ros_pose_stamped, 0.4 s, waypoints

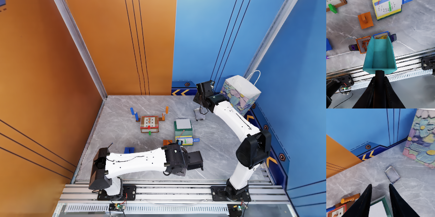R 483 -180 262, 76 -12 -64, -34 -91 -23, 35. L 88 3 186, 25 -4 -97, -25 -97 -2, 18. Camera -124 54 879, 64 1 -76, 1 -100 0
right_pose: {position: {x: 0.4827, y: -0.1798, z: 0.2624}, orientation: {x: -0.882, y: 0.208, z: -0.423, w: 0.030}}
right_gripper: {position: 0.0354}
left_pose: {position: {x: 0.0882, y: 0.0034, z: 0.1864}, orientation: {x: 0.984, y: -0.126, z: 0.126, w: 0.006}}
left_gripper: {position: 0.0176}

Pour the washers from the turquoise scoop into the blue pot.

right_pose: {position: {x: 0.4824, y: -0.1797, z: 0.2621}, orientation: {x: -0.881, y: 0.208, z: -0.423, w: 0.029}}
right_gripper: {position: 0.0358}
left_pose: {position: {x: 0.0906, y: -0.0013, z: 0.1926}, orientation: {x: 0.989, y: -0.143, z: 0.038, w: 0.008}}
left_gripper: {position: 0.0000}
